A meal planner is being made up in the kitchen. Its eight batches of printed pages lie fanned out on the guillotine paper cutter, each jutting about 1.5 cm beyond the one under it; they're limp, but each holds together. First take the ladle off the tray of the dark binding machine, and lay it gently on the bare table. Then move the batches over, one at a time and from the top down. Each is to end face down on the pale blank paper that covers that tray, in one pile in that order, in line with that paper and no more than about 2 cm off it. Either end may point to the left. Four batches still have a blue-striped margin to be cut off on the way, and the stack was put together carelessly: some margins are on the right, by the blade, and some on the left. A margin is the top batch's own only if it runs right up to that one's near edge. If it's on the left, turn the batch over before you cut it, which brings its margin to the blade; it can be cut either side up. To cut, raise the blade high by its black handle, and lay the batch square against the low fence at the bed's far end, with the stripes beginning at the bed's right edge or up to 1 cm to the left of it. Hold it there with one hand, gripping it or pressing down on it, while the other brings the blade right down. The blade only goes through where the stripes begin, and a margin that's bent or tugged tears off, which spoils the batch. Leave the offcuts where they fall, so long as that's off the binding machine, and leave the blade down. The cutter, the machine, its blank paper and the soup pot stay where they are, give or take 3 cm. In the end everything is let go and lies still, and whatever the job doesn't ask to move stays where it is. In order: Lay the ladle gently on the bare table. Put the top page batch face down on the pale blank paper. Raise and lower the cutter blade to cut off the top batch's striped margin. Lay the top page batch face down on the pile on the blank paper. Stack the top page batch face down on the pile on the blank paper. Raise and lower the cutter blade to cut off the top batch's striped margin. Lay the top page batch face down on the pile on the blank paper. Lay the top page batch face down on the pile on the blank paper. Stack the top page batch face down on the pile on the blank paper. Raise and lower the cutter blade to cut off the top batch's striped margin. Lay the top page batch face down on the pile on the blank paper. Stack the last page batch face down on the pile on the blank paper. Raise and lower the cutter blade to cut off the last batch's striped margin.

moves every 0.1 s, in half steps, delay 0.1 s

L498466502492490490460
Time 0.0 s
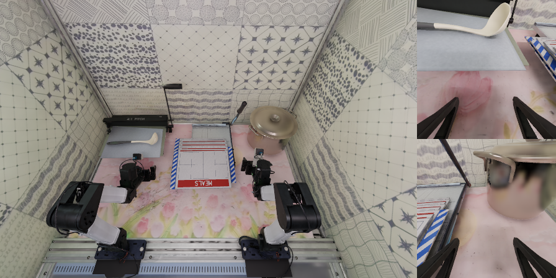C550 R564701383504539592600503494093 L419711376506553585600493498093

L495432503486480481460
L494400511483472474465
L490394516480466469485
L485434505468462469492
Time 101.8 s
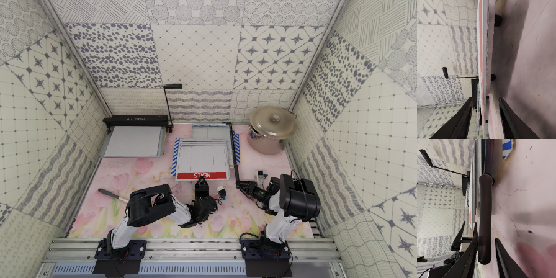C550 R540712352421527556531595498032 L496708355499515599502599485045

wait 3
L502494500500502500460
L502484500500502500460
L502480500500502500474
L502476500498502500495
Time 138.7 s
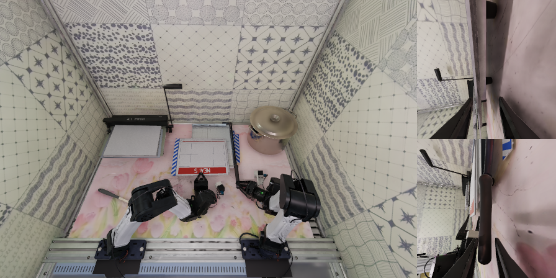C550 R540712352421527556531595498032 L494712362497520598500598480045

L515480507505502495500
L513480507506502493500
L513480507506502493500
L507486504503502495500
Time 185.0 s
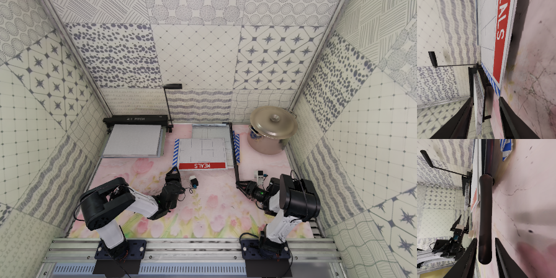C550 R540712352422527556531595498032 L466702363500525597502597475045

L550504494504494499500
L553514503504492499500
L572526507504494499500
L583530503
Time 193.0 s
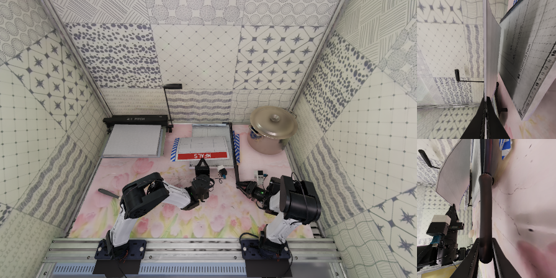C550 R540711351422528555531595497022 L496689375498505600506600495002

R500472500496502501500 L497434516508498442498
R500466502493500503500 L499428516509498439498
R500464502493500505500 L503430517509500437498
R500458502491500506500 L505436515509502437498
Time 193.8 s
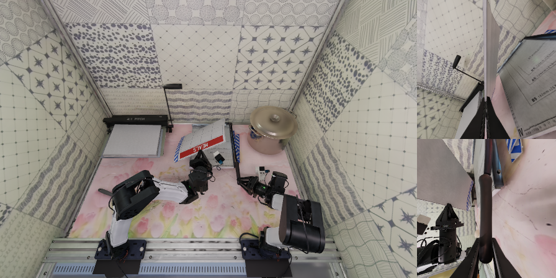C550 R540701352422532553529595487022 L494675379496501600557582502002

R498432510483500511500 L507456514505504436498
R498424512483500513500 L505458513505504438498
R499420516481502514500 L505458513505504438498
R498414520478502516500 L505460513503506437498
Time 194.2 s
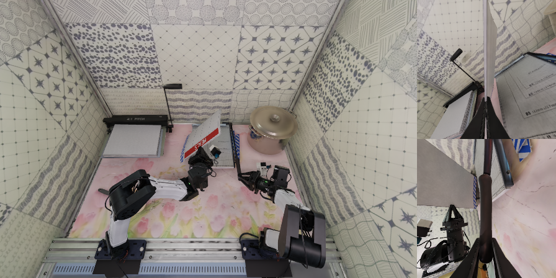C550 R540692354421534551526594479022 L493672381495501600578562503002

R497408522478502516500 L507458514503506435498
R498402528478504516500 L507458514503504435498
R499400533478506516500 L508462512503504435498
R498400536478506518500 L508466510503504437498
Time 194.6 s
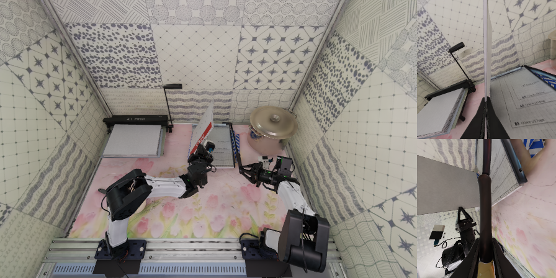C550 R540679357419535548519592466022 L493668383496501600593536504002

R498402538478506518500 L506470509503504437498
R499406543475506519500 L507472508503504437498
R499408545475508519500 L507474506503504437498
R498410549475508519500 L508478500503504437498
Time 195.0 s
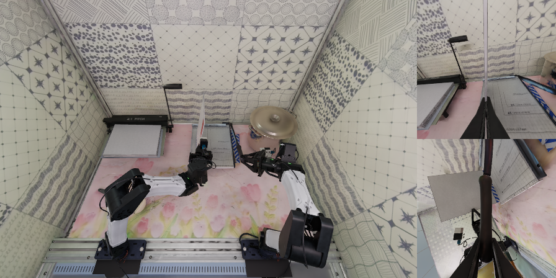C550 R540665363419534547511588455022 L493667384496502600600509504002

R498412551475508519500 L511482494503504437498
R497414554474510519500 L515490487503504437498
R498416557474510519500 L519498479503504439498
R497420561474512519500 L520508474501502439498
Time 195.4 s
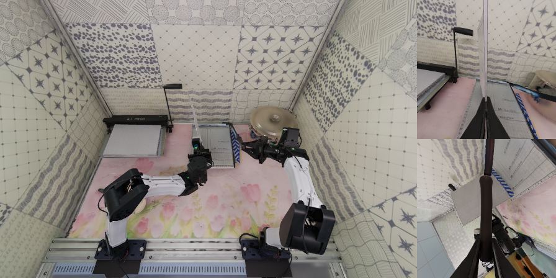C550 R540652371418534546502582443022 L493666383496502600597478505002

R497422563474512519500 L526518465500502441498
R497424565474512519500 L526528463498502442498
R496426569474514517500 L522534466498500442498
R497430571474514517500 L516538473498498442498
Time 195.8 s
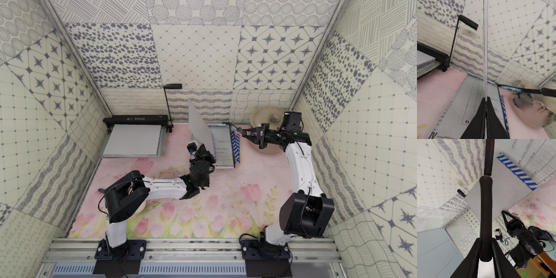C550 R540640381418534547492574433022 L496667378498503600587450503002

R497434571474514517500 L515542477497498444498
R497440571474514517500 L517546485497498444498
R496446567476514515500 L518552492495498446498
R497454563479514514500 L519552496495498446498
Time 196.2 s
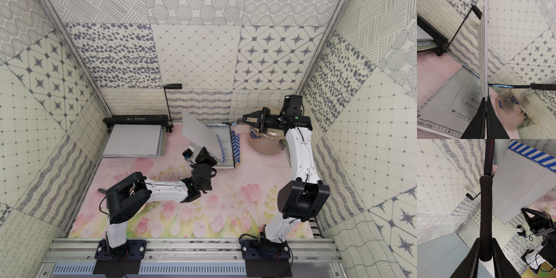C550 R540630391419534548483564425022 L498670376498504600568426504002

R496460558479514512500 L518548500495498446498
R497466553481512510500 L520544500497498446498
R498470549484512509500 L522542503497498448498
R497482532489510506500 L523540507497498446498
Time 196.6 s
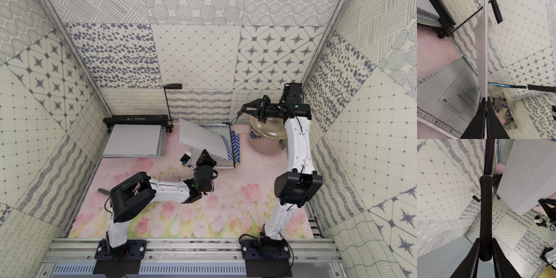C550 R540624399420534549476556421022 L498675377498506600544410506002

R498492520493506505500 L523536507497498446498
R498498512495504503500 L522540511495498446498
R498498512 L522544513495498448498
R498498512 L522560521490498451498
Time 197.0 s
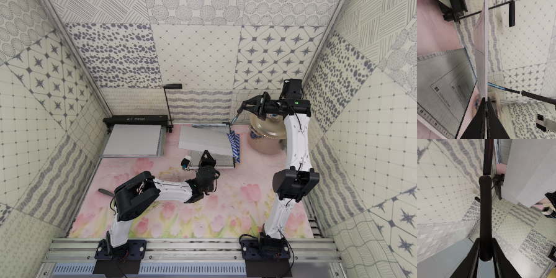C550 R540623400420535549474554420022 L500677378498507600516401507002

R498498510 L523574527487498456498
R498498510 L519586537481498472498
R498498510 L513594544478500487498
R498498510 L511590545480502498498
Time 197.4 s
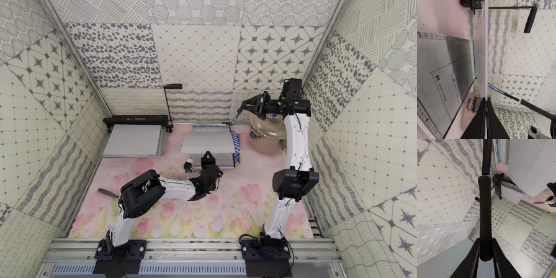C550 R540623401421535550472552419022 L502686382497513599495401513002

R498500508 L509588543485502503498
R499500506 L510580541489504506498
R499502504 L511570537491504506498
R499502504 L510552529493504505498
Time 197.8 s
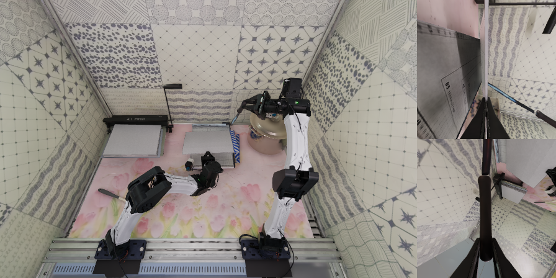C550 R540623401421535550472552419022 L502695389497519598495402519002

R499502504 L511540527491504504498
R499502504 L510538522491504504498
R499502504 L510540522489504506498
R499502504 L506544518488504508498
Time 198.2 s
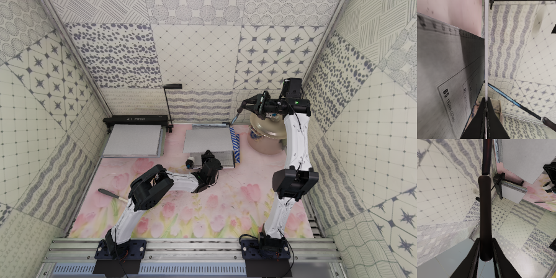C550 R540623401421534550472552419022 L503697393498521598492402520002

R499502504 L507546516486504509498
L507544516486502509498
L506542518484502509498
L505542515486502509498
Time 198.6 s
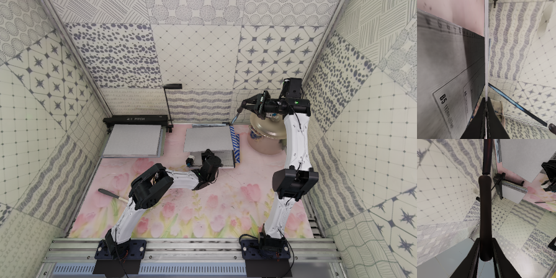C550 R540622401421534550472552420022 L503698396498524597492403524002

L502542509488502510498
L504542503490502510498
R500504500 L504540501492502509498
R500504500 L504536501494502509498
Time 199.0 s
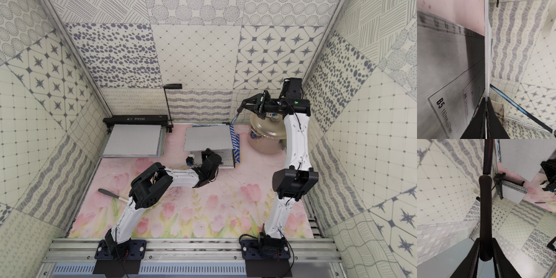C550 R540622401421534550472553420022 L503699396498527596493404527002

R498504500 L504534501494502507498
R500504500 L504530501494502507498
R500504500 L502516500497502505498
R500504500
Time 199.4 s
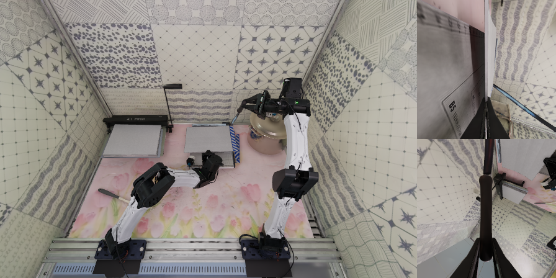C550 R540622401421534550472553420022 L503703396498530595496405530002

R498504500
R500504500
R499518477505496497500
R500530453511492494500
R500548433519488490500
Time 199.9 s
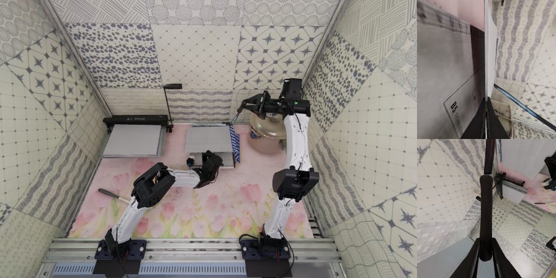C550 R540624399420533550474556421022 L503703396498530595496405530002

R500556424521486486500
R500552433519486488500
R500556433519486486500
R500562431521486486500
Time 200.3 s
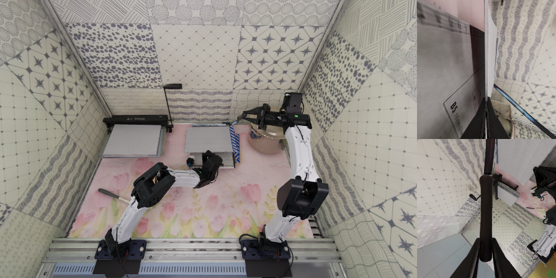C550 R540631390418531548482566427022 L503703396498530595497405530002

R501568427524486485500
R501572429524488483500
R500574431524488483500
R502574433524488483500
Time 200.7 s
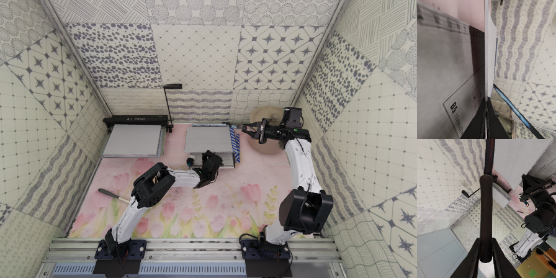C550 R540642379417531547491575435022 L503704396498530595499405530002

R501576437524490483500
R501578439524490483500
R502580441524490483500 L502496500501498494498
R501582445525492481500 L500496502
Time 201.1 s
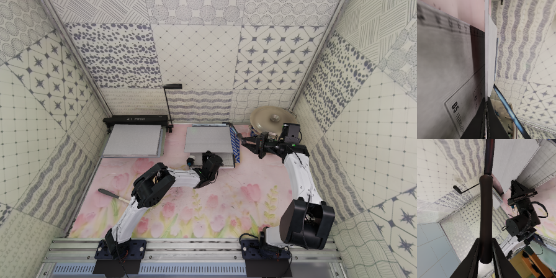C550 R540653370417531546500584445022 L503704396499531595498405531002

R501584447524492483500 L500496502
R502584449524494483500 L498496502
R504584454524494483500
R503584458524496483500 L496502499
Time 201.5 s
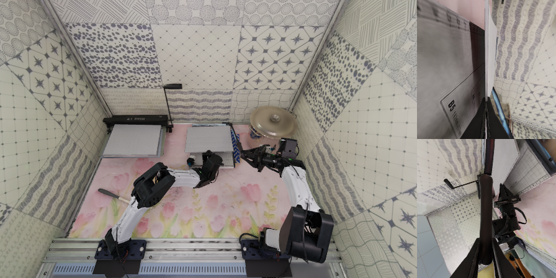C550 R540667363417531547510590457022 L504703397499530596495405530002

R504582460524496483500 L496502499
R503584464524498483500 L496502499
R505584468526498485500 L496502499
R504582470526498485500 L496504499
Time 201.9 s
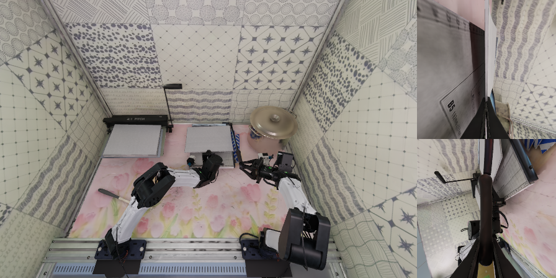C550 R540681357418532548518593469022 L503703397499529596495405529002

R505580475526500485500 L498504500
R505580477525500487500
R506570481523500488500
R505566485522500490500
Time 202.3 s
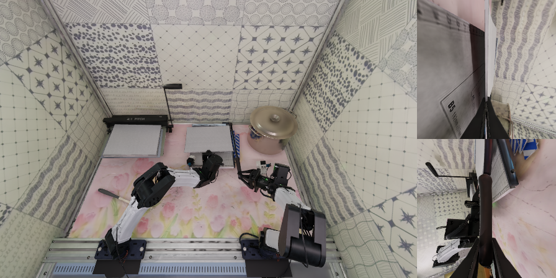C550 R540695354420531551526595482022 L503703397498530595496405530002

R507558487520500494500
R506552489518502494500
R506528493513502497500
R506520493511502498500
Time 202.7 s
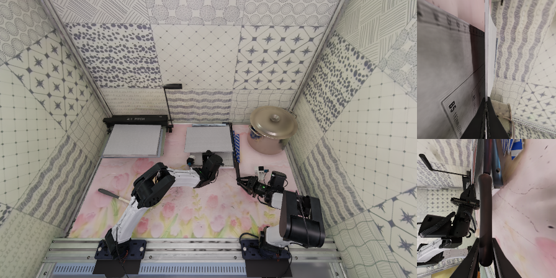C550 R540705352421530553530595490022 L503703397498530595497405530002

R506518493508502500500
R505522495508502500500
R505518495506502499500
R507512495
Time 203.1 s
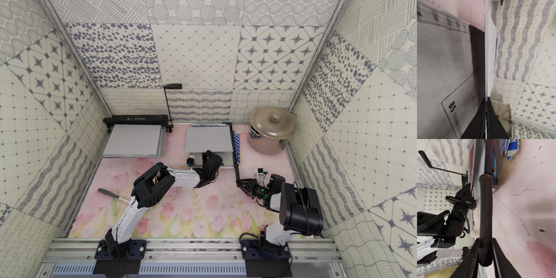C550 R540709352421529554531595495022 L503703397498530595497405530002

R507510495504502501500
R505510495
R505512495504502501500
R507510495504502503500
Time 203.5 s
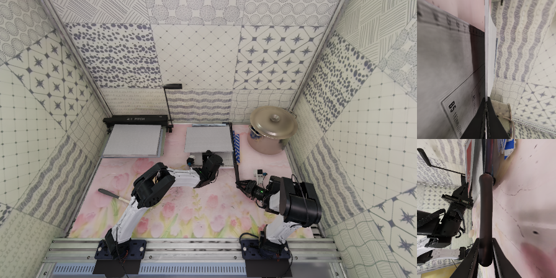C550 R540711352421528555532595497022 L503703397498530595497405530002

R507504495
R507500495
R507500495
R507500495
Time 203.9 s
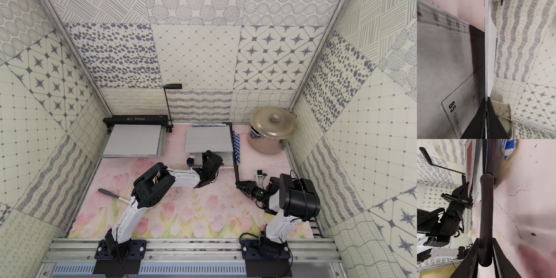C550 R539712352421526555531595500022 L503703397498530595497405530002

R507500495
R507500495
R503500495
R503500495
R501498494498502502515 L498474489513500499498
R501496494496504501515 L494448480527500499498
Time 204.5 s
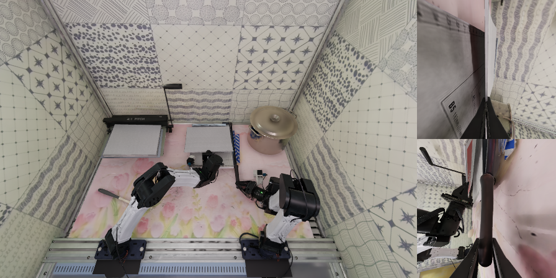C550 R540712352421526555532595500027 L503703397498529596497404529002

R501496494495502503510 L479426475527500499498
R500498498493502503500 L467404473525500499498
R500502498491502504500 L477396481520502494498
R508500491491502504500 L471378484520502490498
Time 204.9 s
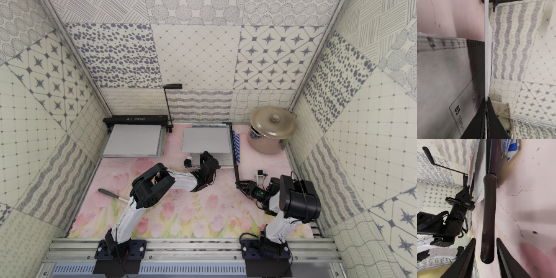C550 R540711352421526556532595502036 L499698394497521598500402521002

R517498487491502504500 L459386483516502491498
R520496482491502502500 L451406480513502497498
R522498474491498504500 L441414481511502496498
R525496470491496504500 L430420483511502494498
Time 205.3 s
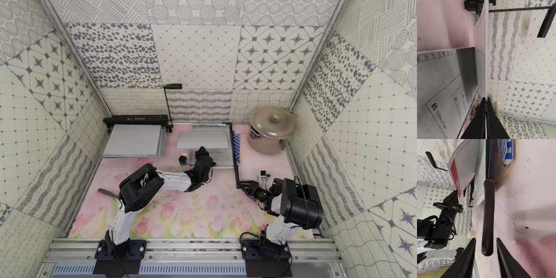C550 R544709350423526558533594501036 L493686392497516599499401516002

R529494467491496506500 L423426480509502496498
R514496470490494508500 L448438485509504494498
R507498465488492510500 L448444483509506494498
R506496462488492510500 L441456479508506493498
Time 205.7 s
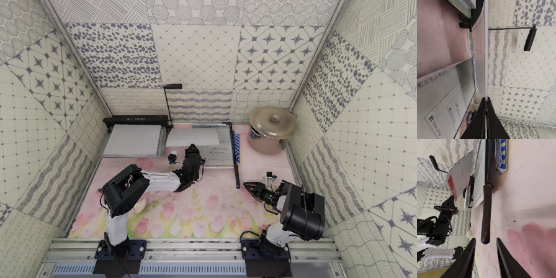C550 R549709348424527558535594501036 L481680390494514599499401514002

R518490465490494508500 L423460476507506495498
R509488469490494508500 L442456484508506493498
R498492469489494512500 L444454486510506492498
R492494468487494516500 L440458483510508492498
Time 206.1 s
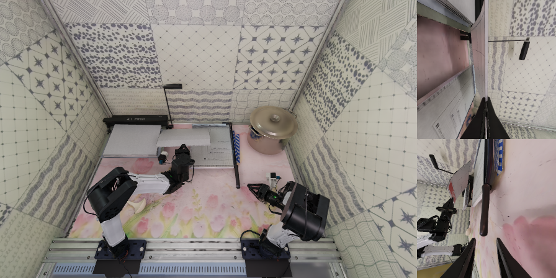C550 R553708345424529558537593502036 L470678389493514599499401514002

R498492473487496514500 L423466480507506495498
R498488481491498512500 L442464484508506493498
R493488484491498512500 L445460488509506494498
R491492486489498514500 L445466490508510493498
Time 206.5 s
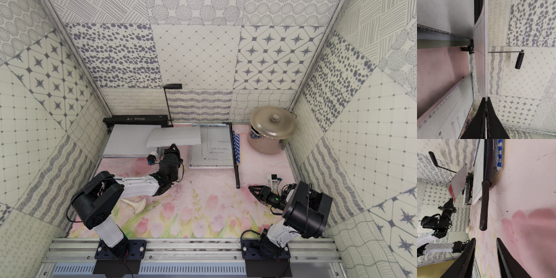C550 R554708343423529557537593503036 L458676387492513599498401513002

R492492490489500514500 L429472489507510495498
R493492494489500514500 L443470490507508495498
R495492497491500512500 L449472489507510497498
R495492497491500512500 L449474491506510499498
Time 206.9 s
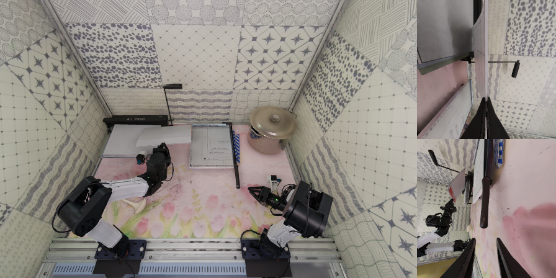C550 R554707342422528556535594501036 L445674387490513599497401513002

R496494497494500509500 L433476490504510501498
R496496497495500505500 L451478492504508499498
L455480491504512501498
L453486490504514503498
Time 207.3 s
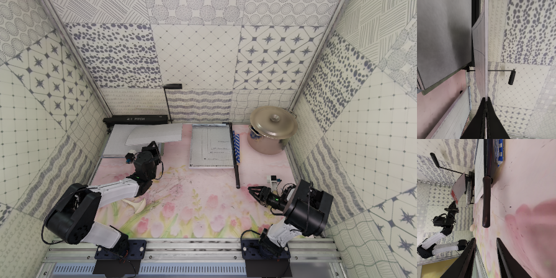C550 R553707342421527555531595499036 L434672388489512599496401512002

L441490490502512502498
L430484491504510503498
L436482493504514503498
L449484491504514503498
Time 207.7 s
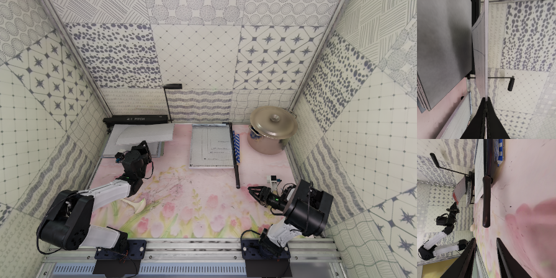C550 R553707342421527555531595498036 L419671388487513598497401513002

L450488494503516505498
L450490496503516505498
L462490494503516505498
L464494498503516505498
